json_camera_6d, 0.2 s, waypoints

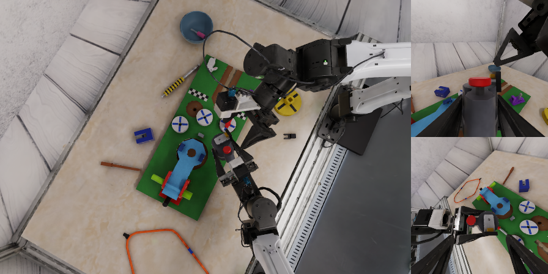R 75 -15 599, -53 68 51, -41 -73 55, 86. L 49 30 662, -47 -87 13, 88 -47 5, 50. Camera 845, 0 -13 -99
{"right": {"position": [0.075, -0.015, 0.599], "rotation": [-0.744, -0.083, -0.663, -0.409, -0.728, 0.550], "gripper": 0.086}, "left": {"position": [0.049, 0.030, 0.662], "rotation": [-0.012, -0.137, -0.990, 0.882, -0.468, 0.054], "gripper": 0.050}}

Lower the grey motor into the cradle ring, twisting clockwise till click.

{"right": {"position": [0.075, -0.015, 0.599], "rotation": [-0.744, -0.083, -0.663, -0.409, -0.728, 0.550], "gripper": 0.086}, "left": {"position": [0.051, 0.028, 0.643], "rotation": [0.000, -0.065, -0.998, 0.883, -0.469, 0.031], "gripper": 0.007}}
